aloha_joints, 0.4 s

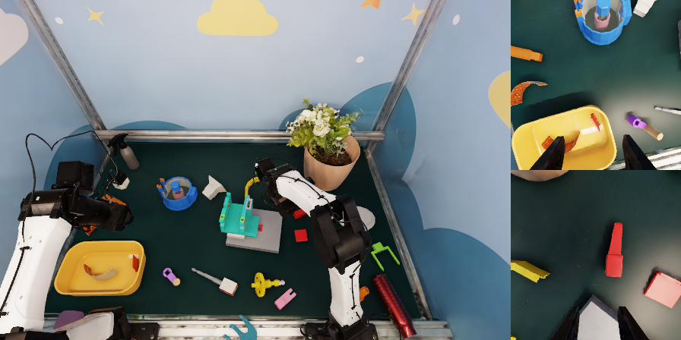R joints 27 116 89 -59 21 88, 387 -180 73, 23 -29 -93, -87 -48 -6, 39. L joints 6 68 74 -72 9 19, 260 308 231, 41 -10 -91, -26 -97 -1, 55. Camera -117 -63 898, 63 0 -77, 0 -100 0
[0.102, 1.192, 1.297, -1.255, 0.152, 0.324, 0.57, 0.477, 2.019, 1.562, -1.030, 0.362, 1.533, 0.40]

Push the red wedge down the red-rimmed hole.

[0.102, 1.192, 1.297, -1.255, 0.152, 0.324, 0.58, 0.473, 2.055, 1.560, -1.074, 0.453, 1.579, 0.40]
